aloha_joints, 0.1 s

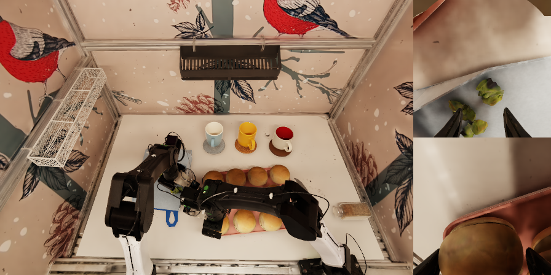R joints 64 129 102 -69 4 -6, 190 51 39, 0 -13 -99, 94 -35 4, 92. L joints -15 113 79 -52 1 108, 361 208 44, 4 -1 -100, -84 55 -4, 49. Camera -74 108 897, 61 -5 -79, -10 -99 -1
[-0.262, 1.975, 1.377, -0.910, 0.017, 1.890, 0.53, 1.112, 2.248, 1.774, -1.204, 0.069, -0.100, 1.00]

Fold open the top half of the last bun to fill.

[-0.263, 2.011, 1.357, -0.892, 0.014, 1.898, 0.53, 1.110, 2.241, 1.754, -1.186, 0.059, -0.100, 1.00]
